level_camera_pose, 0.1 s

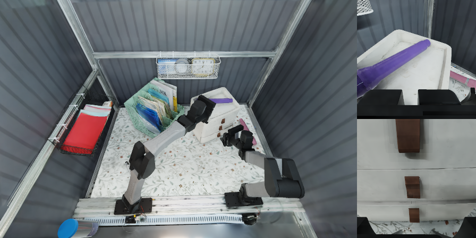R 302 831 483, -39 42 82, 91 0 42, 46. L 172 645 533, 65 34 68, 72 1 -70, 0. Camera 899, -1 79 62, 100 1 0
R576708371461542582591500542046 L543661383565534568572501430000

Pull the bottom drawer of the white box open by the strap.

R575709370461543581590501543046 L542668382563540566572501431000
